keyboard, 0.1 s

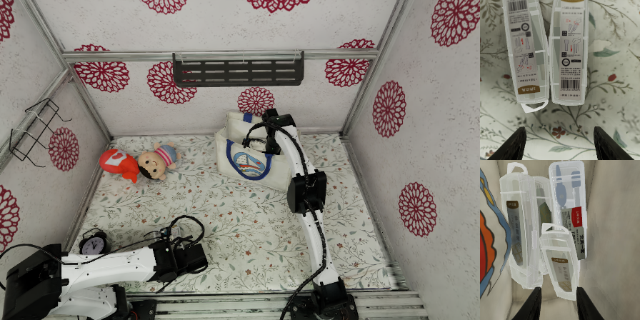R 111 795 657, -8 97 21, 26 -19 95, 36. L -218 854 259, -16 91 37, 94 4 33, 67. Camera 892, -1 77 63, 100 1 0

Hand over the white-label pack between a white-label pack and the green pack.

R> a5 r13 w2 i2 q1 j2 L> f4
